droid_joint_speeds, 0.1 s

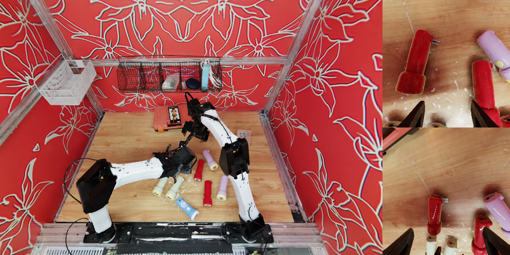R joints 27 133 132 -78 -8 44, 430 -67 133, 10 22 -97, -28 -93 -24, 91. L joints -55 105 69 -24 -20 -39, 299 -21 82, 54 -19 -82, -19 -98 9, 57. Camera -127 -66 882, 64 1 -77, 0 -100 -1

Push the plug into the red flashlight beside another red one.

[0.03, 0.11, 0.20, -0.12, 0.03, 0.07, 0.03, 0.21, -0.04, -0.08, 0.11, 0.05, 0.35, 0.38]
